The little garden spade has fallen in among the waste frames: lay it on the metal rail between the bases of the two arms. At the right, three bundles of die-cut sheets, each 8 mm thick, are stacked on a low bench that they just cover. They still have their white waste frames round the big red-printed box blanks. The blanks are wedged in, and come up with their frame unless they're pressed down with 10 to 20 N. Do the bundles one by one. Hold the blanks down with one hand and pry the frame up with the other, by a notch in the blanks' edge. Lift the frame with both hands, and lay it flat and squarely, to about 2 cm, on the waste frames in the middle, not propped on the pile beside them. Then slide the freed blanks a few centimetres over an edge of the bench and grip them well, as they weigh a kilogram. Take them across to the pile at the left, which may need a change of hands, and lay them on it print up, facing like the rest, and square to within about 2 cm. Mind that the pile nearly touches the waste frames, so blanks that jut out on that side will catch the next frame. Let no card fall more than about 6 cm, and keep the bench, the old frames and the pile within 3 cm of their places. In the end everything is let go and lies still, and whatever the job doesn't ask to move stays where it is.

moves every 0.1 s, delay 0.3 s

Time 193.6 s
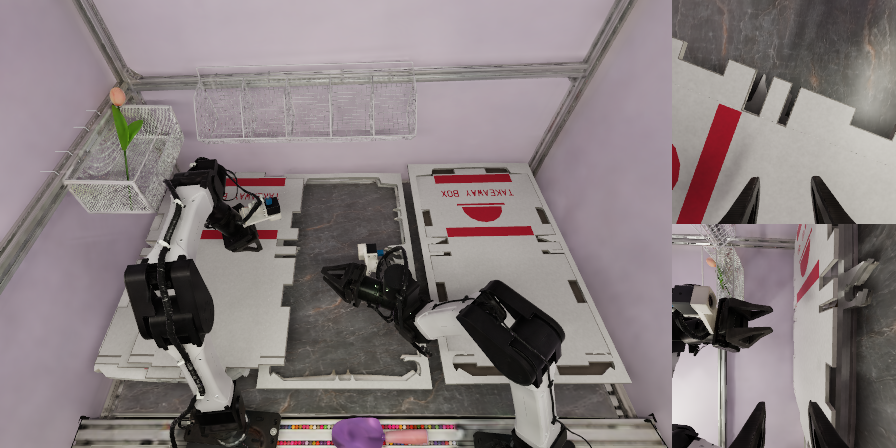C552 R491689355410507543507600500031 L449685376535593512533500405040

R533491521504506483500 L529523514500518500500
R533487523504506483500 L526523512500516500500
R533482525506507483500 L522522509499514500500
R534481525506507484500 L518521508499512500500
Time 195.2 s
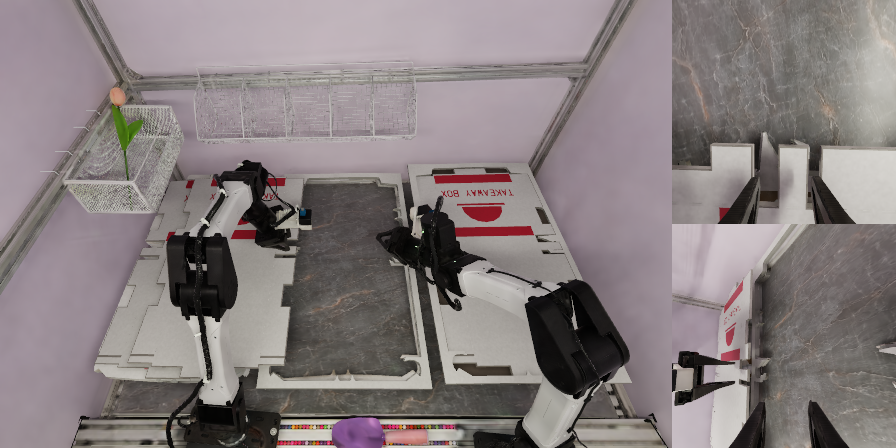C552 R526692380437547562558581497031 L464700385537593503500503400040

R509474508506503498500 L501503497
R507474507506503499500 L500499498
R504474506506502500500 L500498498
R502473505505502500500 L500497499
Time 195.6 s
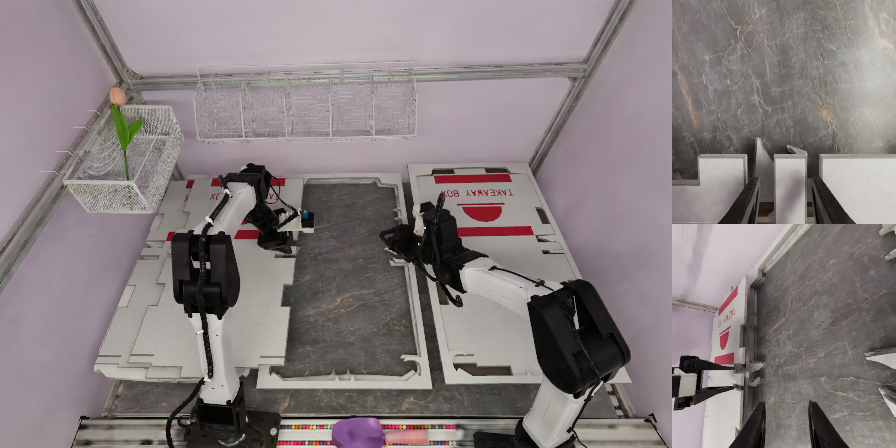C552 R528691382440549563562579497031 L465703384537593500498501400040

R502473505505501500500 L500498500
R502473505505502501500 L500498501
R502474504505502501500 L500498501
R502477503505501501500 L500498501
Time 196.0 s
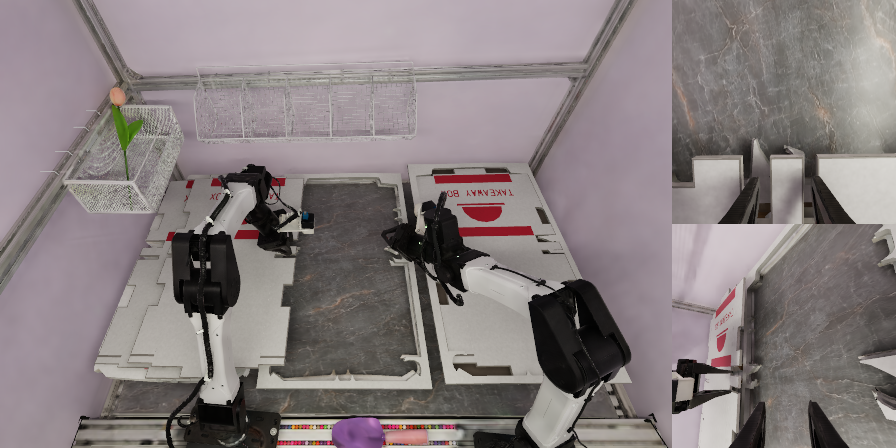C552 R529691382441550564563578497031 L465703384536593499498500400040

R501482502504501501500 L501498501
R501491501 L501498501
L500498501
R500503500 L500498501
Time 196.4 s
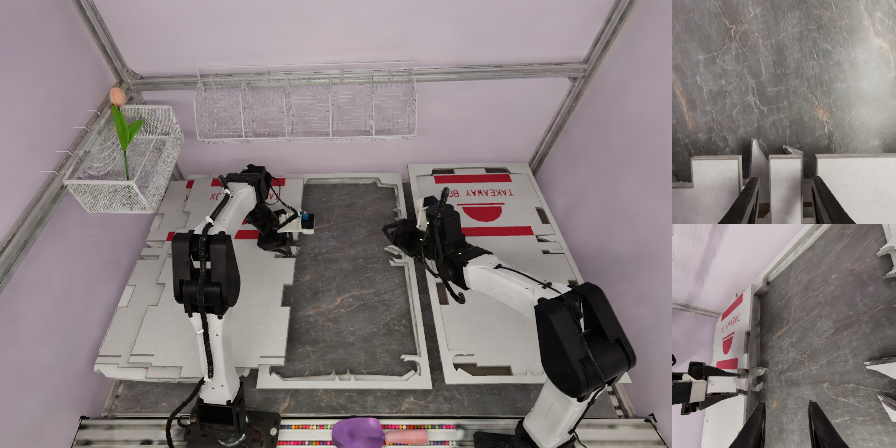C552 R530686383441547566562578499031 L465703384536593498497499400040

R500503500 L501498501
R500503500 L500498501
R500503500 L500498501
R500503500 L500498501
R500503500 L500498501
R500503500 L500498501
R500503500 L500498501
R499503500 L500498501
R499503500
R499503500
R499503500
R499503500
R499502500
R499502500
R499502500 L500502501
R500502500 L500505502
R500502500 L500507502
R500502499 L500509502
R500502500 L500512502
L500513501
L500513499
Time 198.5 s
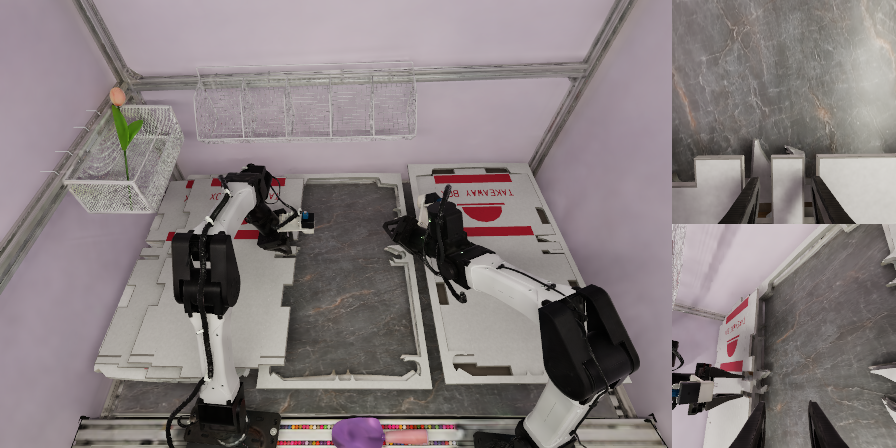C552 R530684383442546567562578500031 L465703384537593499497500400040

L500513497
L500512497
L500512497
L500511497
